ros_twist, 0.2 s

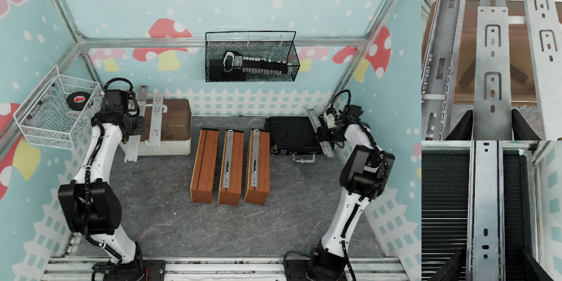R 543 -482 82, 56 1 -83, 1 -100 0, 65. L 453 340 235, 62 4 -78, 5 -100 0, 41. Camera -127 57 873, 63 -1 -78, 0 -100 1

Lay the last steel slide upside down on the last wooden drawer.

right_twist: {linear: {x: 0.000, y: 0.000, z: 0.000}, angular: {x: 0.00, y: 0.00, z: 0.00}}
right_gripper: {position: 0.066}
left_twist: {linear: {x: 0.003, y: -0.011, z: 0.001}, angular: {x: -0.02, y: -0.02, z: -0.04}}
left_gripper: {position: 0.000}
